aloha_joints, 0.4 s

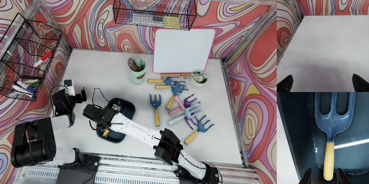R joints 69 140 131 -69 6 90, 204 178 81, 17 14 -97, -37 -91 -20, 38. L joints 18 92 24 43 10 9, 382 402 86, 89 13 -43, 12 -99 -6, 92. Camera 35 18 857, 42 2 -90, 9 -100 2
[0.317, 1.610, 0.421, 0.748, 0.168, 0.151, 1.00, 1.201, 2.449, 2.287, -1.213, 0.101, 1.579, 0.41]

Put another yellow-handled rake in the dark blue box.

[0.317, 1.610, 0.421, 0.748, 0.168, 0.151, 1.00, 1.140, 2.082, 1.847, -1.143, 0.097, 1.582, 0.41]
